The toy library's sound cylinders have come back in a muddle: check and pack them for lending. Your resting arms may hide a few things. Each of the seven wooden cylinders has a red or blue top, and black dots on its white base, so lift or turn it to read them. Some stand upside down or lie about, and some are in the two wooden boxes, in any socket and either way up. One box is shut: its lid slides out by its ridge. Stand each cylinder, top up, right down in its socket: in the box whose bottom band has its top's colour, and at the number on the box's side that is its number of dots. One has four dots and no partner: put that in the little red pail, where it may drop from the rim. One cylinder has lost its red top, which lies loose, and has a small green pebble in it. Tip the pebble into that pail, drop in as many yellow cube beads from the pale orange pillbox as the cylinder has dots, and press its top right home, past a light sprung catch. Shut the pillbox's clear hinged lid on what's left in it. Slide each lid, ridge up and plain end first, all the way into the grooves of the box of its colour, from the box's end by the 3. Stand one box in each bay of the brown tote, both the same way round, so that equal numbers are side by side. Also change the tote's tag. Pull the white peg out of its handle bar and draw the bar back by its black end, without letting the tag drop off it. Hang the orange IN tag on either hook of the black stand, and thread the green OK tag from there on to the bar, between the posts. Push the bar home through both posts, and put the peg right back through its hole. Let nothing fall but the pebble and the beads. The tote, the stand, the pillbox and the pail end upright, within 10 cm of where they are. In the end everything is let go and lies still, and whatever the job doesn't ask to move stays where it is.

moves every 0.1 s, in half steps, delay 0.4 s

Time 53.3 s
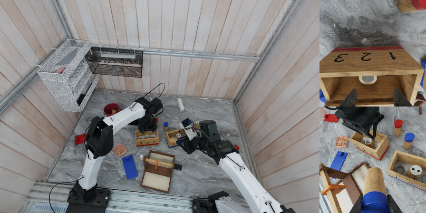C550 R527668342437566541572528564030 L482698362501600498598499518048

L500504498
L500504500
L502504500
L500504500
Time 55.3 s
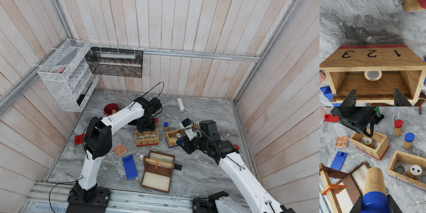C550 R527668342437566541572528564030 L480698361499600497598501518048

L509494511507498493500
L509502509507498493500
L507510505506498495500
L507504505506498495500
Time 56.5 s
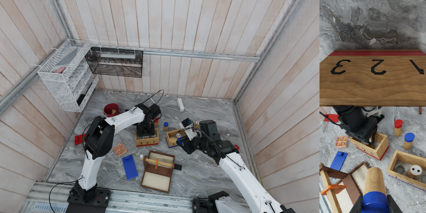C550 R527668342437566541572528564030 L479708360499600497598501520048

L506498503
L504498502
L504498502
L504498502
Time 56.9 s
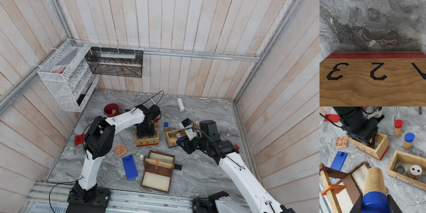C550 R527668342437566541572528564030 L480709360500600497598501520048

L504498500
hold
L502498500500500498472
L502498500500500500472
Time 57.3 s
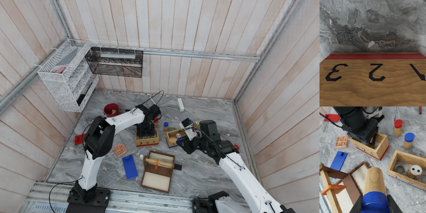C550 R527668342437566541572528564030 L480709360500600498598500521048

L502498500500500500486
L502498500500500500492
L500498500500500500492
L500498500500500500492
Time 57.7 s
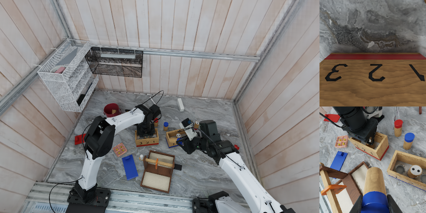C550 R527668342437566541572528564030 L480709360500600498598500521029

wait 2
L493474493496500502490
L484448484493500507490
L482420480491500507490
L477402474491502509490
L482380480494510505490
L485362488498518502490
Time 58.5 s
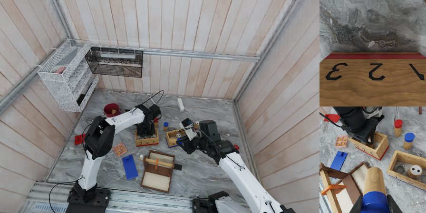C550 R527668342437566541572528564030 L480707360500600497598501521029

L479350510509540495490
L467354528517560490490
L415428534510582499490
L376488538505598507490
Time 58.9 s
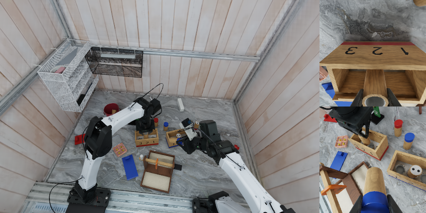C550 R527668342437566541572528564030 L480692360499600496598502519029

L351546533501608512490
L356574541503616510490
L368584547509618505490
L380582558516618500490
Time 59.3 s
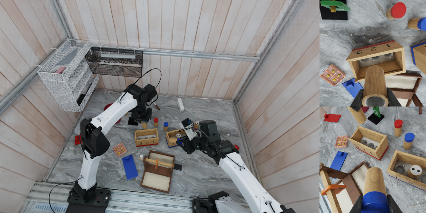C550 R527668342437566541572528564030 L470677367503600502599498489029

L385588551514602496490
L388594541510588497490
L425576533508564497490
L463560524508546499490
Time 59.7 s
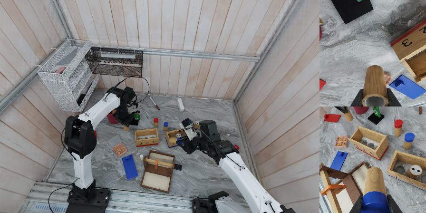C550 R527668342437566541572528564030 L443692371497600495583500445029

L493548523508530499490
L504552514504520500490
L503542508502512500490
L503530506502508500490
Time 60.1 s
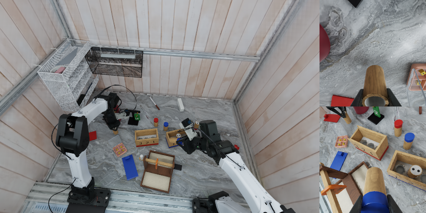C550 R527668342437566541572528564030 L427704376497600497563500422029

L502520504500506500490
L502516504
L502514500
L502516500
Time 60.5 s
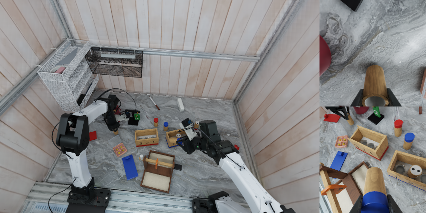C550 R527668342437566541572528564030 L427709377498600500558501419029

L502514500
L502510498
L500504498
hold
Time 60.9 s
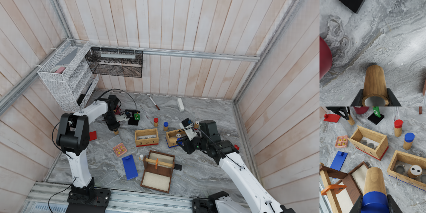C550 R527668342437566541572528564030 L427709378498600500557502418029

hold
R505520511502472468490 L500502498500500500520
R508540521505446435490 L500502498500500500520
R507542540507426421490 L500502498500500500514
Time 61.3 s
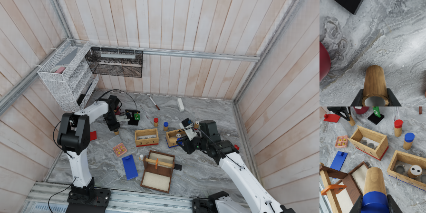C550 R527668342437566541572528564030 L427710378497600500556501417029

R507540540507416421490
R510534533504408427490 L500464502
R511532529498404430490 L500432502
R504534536495408438490 L500432504
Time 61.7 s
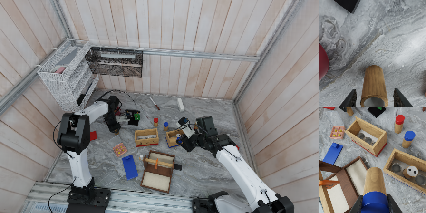C550 R526671347446578531564514576030 L427711377497600499556501417048

R498532538492412445490 L501444506
R498532538488412451490 L508418465505512471507
R502532536484408451490 L516376430508524443507
R511528509484432464490 L497356422518520426500
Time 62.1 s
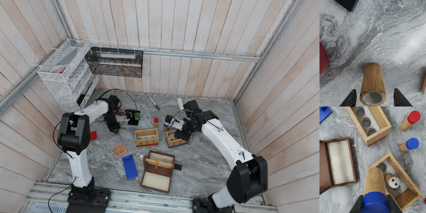C550 R522674358464592514528496596030 L427707378497600499556501417048

R518522482483456474490 L474362429525512419500
R522514461484476482490 L484406451536518407500
R516506468487486489490 L507438473549528396500
R510504479491490493490 L518474498562530394500
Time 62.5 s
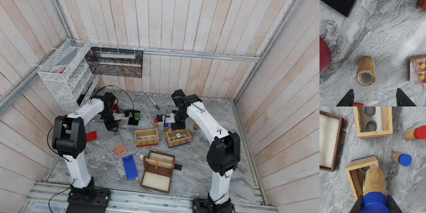C550 R517678370480598505488493599030 L427695372515599502550494414055

R508504481491492493490 L514486521575522399500
R506504485491496495490 L505524540574512407500
R503504490494498497490 L498558553568504412500
R502506496 L497592561552500426500
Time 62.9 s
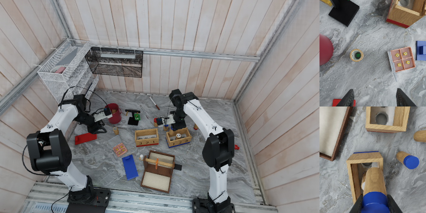C550 R519679367485599500479497598030 L422689365555582514543486411055

R500508498 L495606565539496437500
R498506500 L496554555534496460500
L493504543530496477500
L490460535529494489500
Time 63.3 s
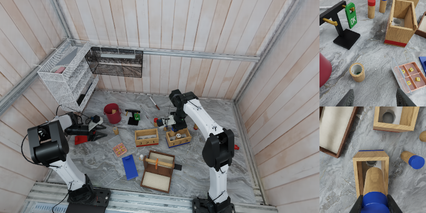C550 R520679365487599497477500597030 L424704370584547526536487408055

L491458529523494491500
L494466519515494490500
L494466515511496491500
L495470511507496493500
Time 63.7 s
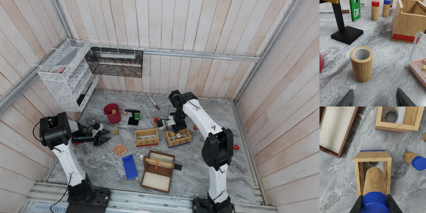C550 R520680365488599495477502597030 L425715374590532529534489407055

L495476509504496496500
L496484504
L500492500
L500502498
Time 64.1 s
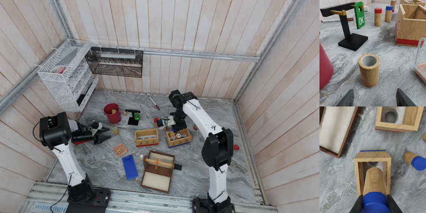C550 R520680365488599495477502597030 L425712376590528532535493407055

L500504498
L500504498
L500504498
L500504498
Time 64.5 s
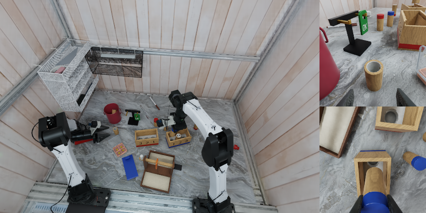C550 R520680365488599495477502597030 L425710377590526534536495407055

L500504498
L502504498
L502504498
L502504498
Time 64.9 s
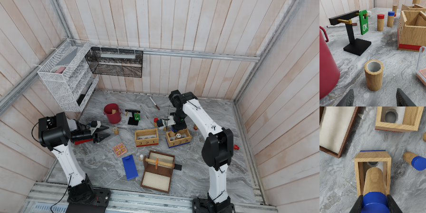C550 R520680365488599495477502597030 L425710377590526534537494407055

L502504498
L502504498
L502504498
hold
hold
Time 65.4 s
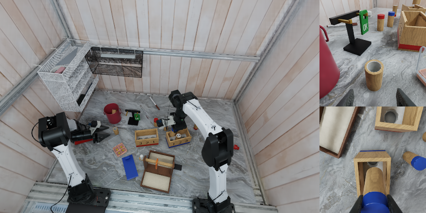C550 R519680365487599496477501597030 L425710377590526534537493407055

hold
R500514504504500500490
R499526508506500501490
R501546506504510500490
R500556502500520500490
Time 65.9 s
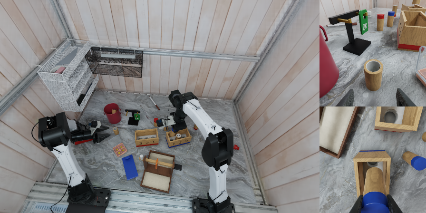C550 R519680365487599496477501597030 L425710377590526534537493407055

R502558496498526498490
R503558492498528498490
R501550492498530498490
R500542498498532498490
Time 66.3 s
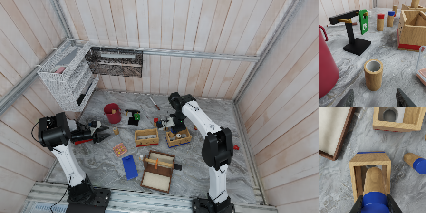C550 R519687365488599495480502598030 L425710377590527534537493407055

R498520504502524500490
R500510504502516500490
R504508498500508498490
R503508494
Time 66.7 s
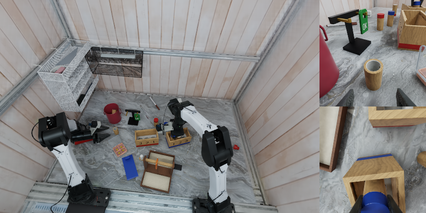C550 R520696364488599494494506600030 L425710377590527534537493407055

R505508491
R505508491
R505506491
R504500496
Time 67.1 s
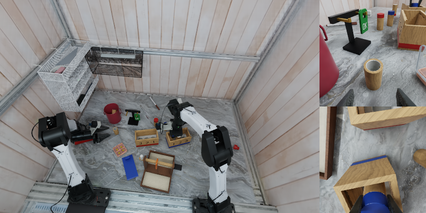C550 R519697366487599496501504600030 L425710377590527534537493407055

hold
hold
hold
hold
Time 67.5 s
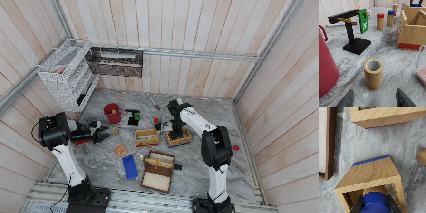C550 R520698365488599495501505600030 L425710377590527534537493407055

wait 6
R502500500
R502502500
R502508500
R502512502
R500508504
R500508504
R505506506506458501490
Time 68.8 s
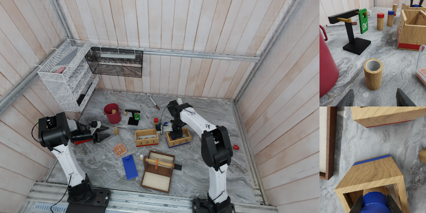C550 R520699364488599494501506600030 L425710377590527534537493407055

R509506505512418503490
R513508505517392504490
R514508502517384504490
R512508503504462502490
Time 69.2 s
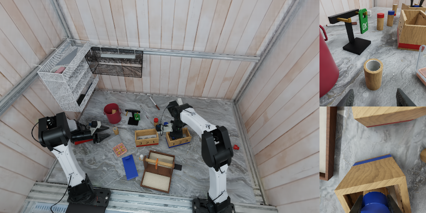C550 R520699364488599495498505600030 L425710377590527534537493407055

R508508503492542499490
R502510502491568493490
R496514500495566489490
R498514502497542488490
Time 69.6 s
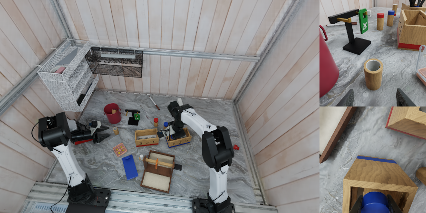C550 R519699363489599497455498589030 L425710377590527534537493407055

R498512502497526492490
R503512506497514494490
R503512506498508496490
R503512506498506498490
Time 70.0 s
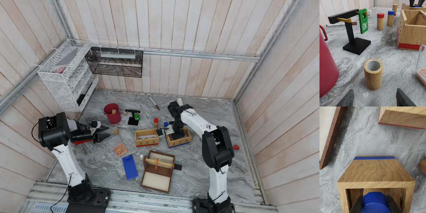C550 R520699364491600497481501598030 L425710377590527534537493407055

R502512504
R500512504
R500510504
R500508504
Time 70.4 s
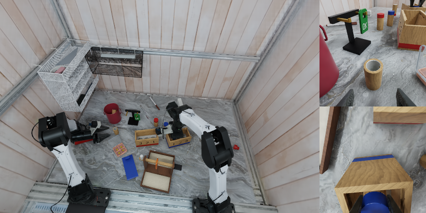C550 R520699364492600498486501599030 L425710377590527534537493407055

R502504504
hold
hold
hold
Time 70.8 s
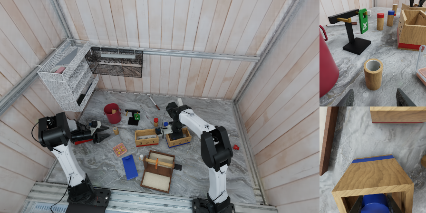C550 R520701364493600497488502599030 L425710377590527534537493407055

R496504500504482496490 L521504512
R492510499505466491490 L545510525502500502500
R492514499507470487490 L558512530
R488516499506478483490 L555506540508500501500
R492510501505488487490 L525500541510498501500
R496506500503492492490 L502494536510496501500
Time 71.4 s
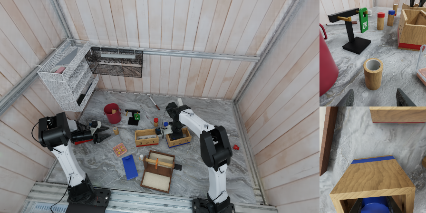C550 R520701364494600497483502599030 L427712376590528533537491407055

R498504500502496498514 L491492527510496503500
R498504500500496500507 L492492519508496501500
R498504500 L494494515508498501500
R498506498 L495494511508498501500
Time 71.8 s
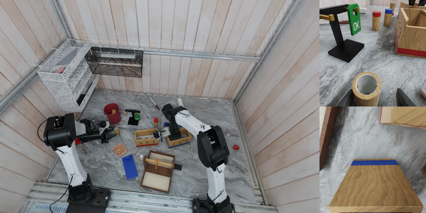C550 R518703364501600499476501597030 L436714379591528531535490407055

R498506500 L497494508506500501500
R498506500 L496496504
R498506498 L498496502
R498506498 L498496502
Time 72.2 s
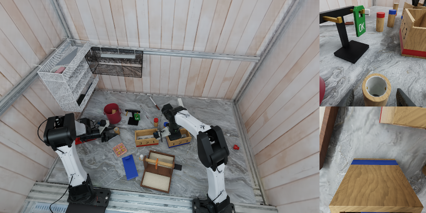C550 R518703364501600500475501597035 L435713380591527533536492407055

R501484492498498498500 L498496504
R506464485494498497500 L498496502
R503444492498498498500 L498496502
R500426498500500500500 L498496502
R502442496 L498498502
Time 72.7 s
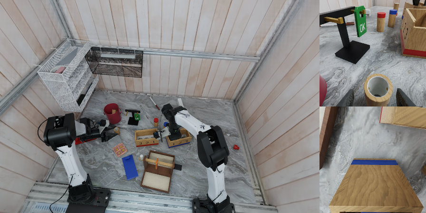C550 R518702364501600500475501597035 L435713381590527533536492407055

R505462489 L500498502
R506480485
R508484483
R497468510503538510500
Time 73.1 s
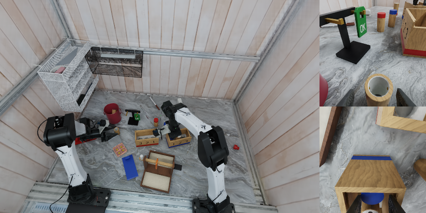C550 R517695366501600501473499596035 L435713381590527533536494407055

R486450538508572519500
R477446565511594529515
R474456575510602533515
R482484574502602534508
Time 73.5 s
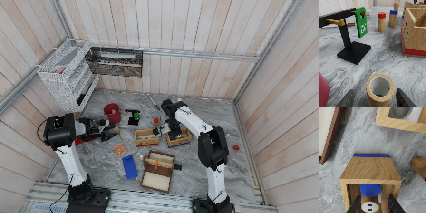C550 R518694365501600500475500597035 L435713381590527533536494407055

R481500577498600536500
R479516577496592535500
R479526579496588535500
R484516558499564526500
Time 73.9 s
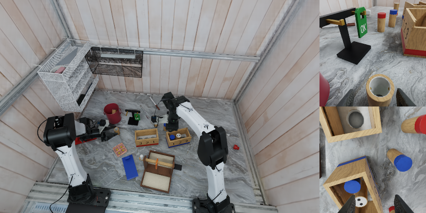C550 R516687376491599510518492598049 L435713381590527533536494407055

R490504535500540518500
R492488521504524514500
R492482517503514512500
R494482515505510509500
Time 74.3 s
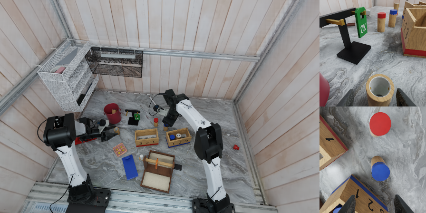C550 R515693386484598512555499584049 L435713381590527533536494407055

R495484513505508509500
R497488510503506506500
R501490508502504504500
R500492504
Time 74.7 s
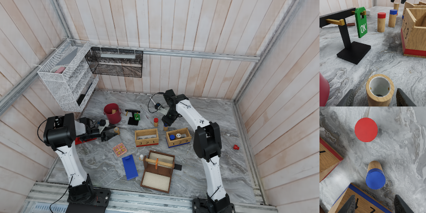C550 R515693387482597513561501580049 L435713381590527533536494407055

R500496500
hold
hold
hold
